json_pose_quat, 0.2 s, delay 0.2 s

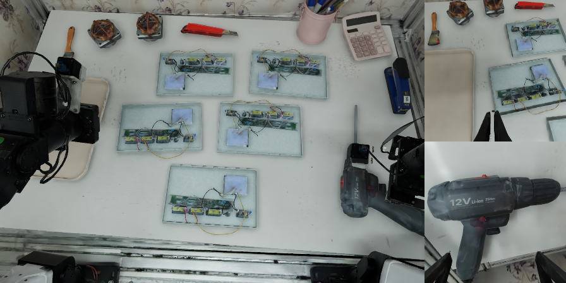R 206 -375 100, 6 -2 -100, 96 -29 6, 94. L 322 254 177, 69 -10 -72, -14 -99 0, 3. Camera 5 -5 718, 42 1 -91, 0 -100 -1
{"right": {"position": [0.206, -0.375, 0.100], "rotation": [0.023, 0.802, 0.596, 0.018], "gripper": 0.094}, "left": {"position": [0.322, 0.254, 0.177], "rotation": [0.028, 0.925, -0.064, 0.375], "gripper": 0.003}}

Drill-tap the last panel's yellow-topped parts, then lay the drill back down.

{"right": {"position": [0.193, -0.370, 0.117], "rotation": [-0.001, 0.802, 0.597, -0.001], "gripper": 0.095}, "left": {"position": [0.323, 0.254, 0.177], "rotation": [0.028, 0.924, -0.065, 0.375]}}
